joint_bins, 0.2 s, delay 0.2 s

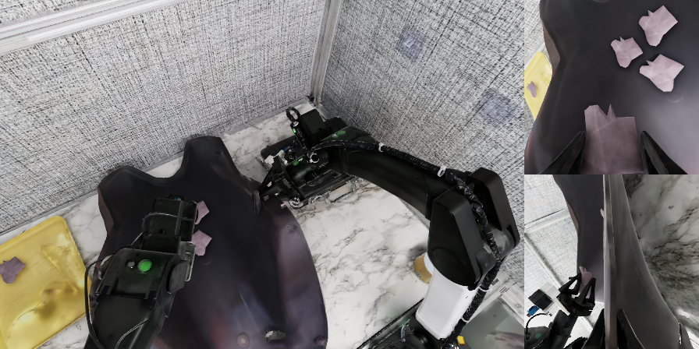R joints 2 111 84 -42 -60 49, 414 -147 178, 16 87 -47, -48 -35 -80, 11. L joints -36 112 101 -58 -25 3, 402 90 181, 51 15 -85, -46 -78 -42, 51. Camera 152 -2 752, 46 -27 -85, -51 -86 -1

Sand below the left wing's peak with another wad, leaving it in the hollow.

128 128 128 128 128 128 3 121 130 122 129 125 123 29
